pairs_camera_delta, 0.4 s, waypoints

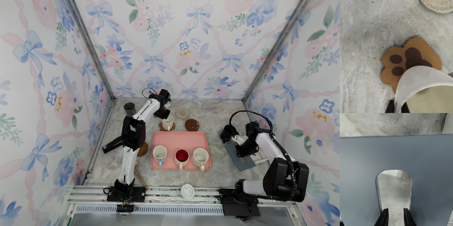R 424 253 848, -2 64 77, 96 -21 20, 19. L -47 30 994, 9 42 90, 90 35 -26, 6. Camera 902, 1 -63 -78

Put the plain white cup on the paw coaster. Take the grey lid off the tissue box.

R: position x=-24 y=+36 z=+42 rotation rx=+3.4 ry=+2.3 rz=+1.4 grip=+6 | L: position x=-5 y=-15 z=+2 rotation rx=+2.8 ry=+1.5 rz=-1.4 grip=-6
